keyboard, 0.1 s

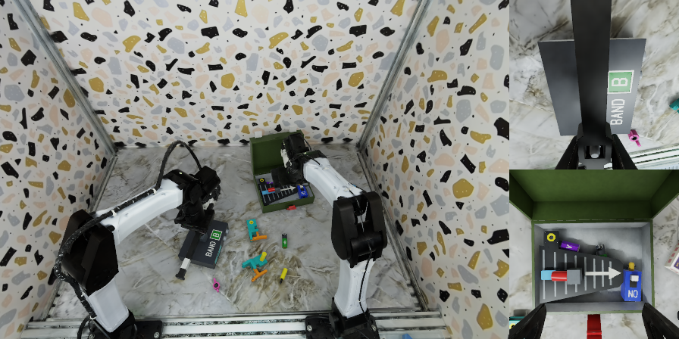R 124 750 580, -9 90 44, 98 0 22, 92. L -176 763 388, 1 100 -1, 97 -1 -26, 27. Camera 884, 0 77 64, 100 0 0

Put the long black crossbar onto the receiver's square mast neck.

L> x11
